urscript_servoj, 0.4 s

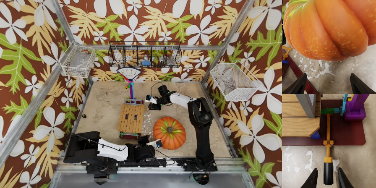R joints 25 124 89 -30 -34 -52, 404 -12 59, 5 65 -76, 100 -10 -1, 34. L joints -84 83 27 9 -36 6, 129 1 67, 63 -48 -61, -78 -39 -49, 74. Camera -118 66 881, 63 0 -78, 0 -100 0
servoj([0.4387, 2.1703, 1.5447, -0.5268, -0.5927, -0.9043]) # right
rq_move(161) # right
servoj([-1.4644, 1.4439, 0.4657, 0.1516, -0.6210, 0.0969]) # left
rq_move(51) # left

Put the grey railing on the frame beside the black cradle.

servoj([0.4387, 2.1703, 1.5447, -0.5239, -0.5923, -0.9034]) # right
rq_move(179) # right
servoj([-1.4644, 1.4439, 0.4657, 0.1486, -0.6215, 0.0969]) # left
rq_move(49) # left
